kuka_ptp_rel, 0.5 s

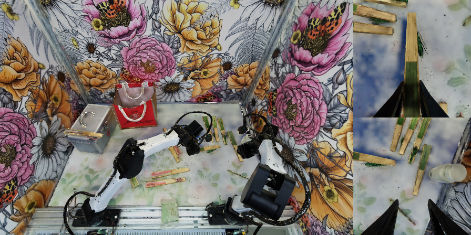R joints -31 80 56 -46 -19 -50, 285 -413 119, 43 11 -89, 37 -93 6, 58. L joints -53 142 123 -47 9 22, 323 -177 53, 12 -43 -89, -97 -22 -2, 29. Camera -134 -59 878, 65 -1 -76, -1 -100 0

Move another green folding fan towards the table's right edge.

R: PTP_REL {A1 0.03, A2 0.18, A3 0.24, A4 -0.25, A5 -0.02, A6 -0.10}
R: GRIP(58.5)
L: PTP_REL {A1 0.00, A2 0.85, A3 -5.20, A4 6.35, A5 -0.13, A6 -0.24}
L: GRIP(23.6)
